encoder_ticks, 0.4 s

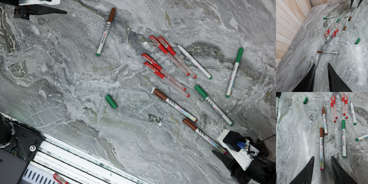R joints -7 77 27 -33 -43 -78, 200 -215 41, 17 67 -72, 96 -29 -5, 42. L joints 16 90 62 -48 52 92, 333 261 159, 35 -71 -61, -93 -23 -27, 29. Camera 145 -10 746, 13 6 -99, 41 -91 0
1963,2925,2354,1669,1560,1164,42,2228,3074,2757,1504,2634,3093,29

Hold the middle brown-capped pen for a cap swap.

1976,2957,2303,1779,1547,1160,42,2228,3074,2757,1504,2634,3094,30
